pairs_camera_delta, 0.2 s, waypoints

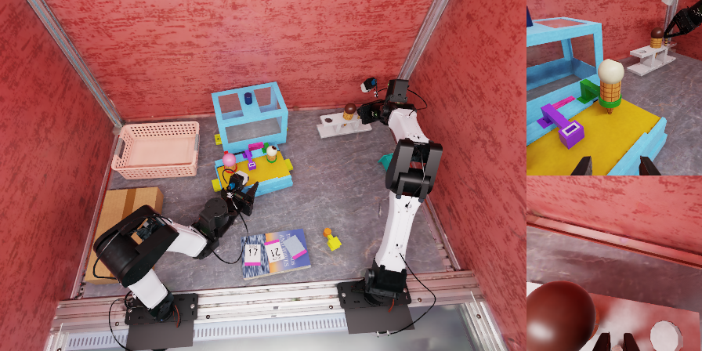R 370 -243 1058, -26 -24 93, 94 -30 18, 7. L -38 24 874, 51 -67 54, 86 43 -28, 29. Camera 887, -2 -53 -85

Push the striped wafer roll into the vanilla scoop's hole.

R: position x=-1 y=-11 z=-23 rotation rx=+0.4 ry=-0.2 rz=-0.3 grip=-6 | L: position x=+0 y=+0 z=+0 rotation rx=-0.2 ry=+0.0 rz=+0.2 grip=+1
